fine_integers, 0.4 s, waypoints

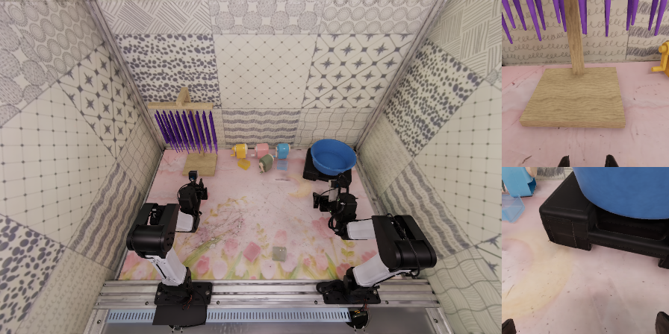R 382 -285 68, 90 9 -43, 7 -100 -5, 93. L 431 303 106, 97 6 -23, 4 -100 -6, 23. Camera -119 61 881, 63 0 -77, 0 -100 0
38182,-28488,6825,-25883,-516,-16341,9340,43133,30264,10602,-24063,85,-18969,2332

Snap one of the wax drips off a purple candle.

38183,-28488,6825,-25883,-516,-16341,9340,46626,28657,16104,-22534,417,-22180,2216
